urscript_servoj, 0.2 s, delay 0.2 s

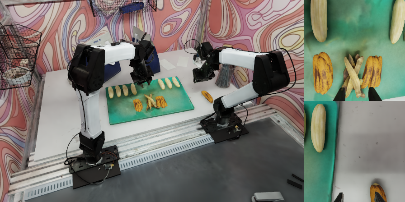R joints 6 56 38 -44 5 7, 237 -296 98, 47 -3 -88, -5 -100 1, 39. L joints -50 102 84 -52 -2 -49, 269 -3 123, 23 -24 -94, -2 -97 24, 30. Camera -475 210 709, 70 -23 -67, -32 -95 -1
servoj([0.1022, 0.9786, 0.6572, -0.7635, 0.0844, 0.1231]) # right
rq_move(149) # right
servoj([-0.8663, 1.7826, 1.4675, -0.9132, -0.0308, -0.8634]) # left
rq_move(173) # left

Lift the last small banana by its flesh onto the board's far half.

servoj([-0.2171, 0.7792, 0.5988, -0.9782, -0.0985, -0.2440]) # right
rq_move(146) # right
servoj([-0.7843, 1.9369, 1.7306, -1.1327, 0.2448, -0.8150]) # left
rq_move(171) # left
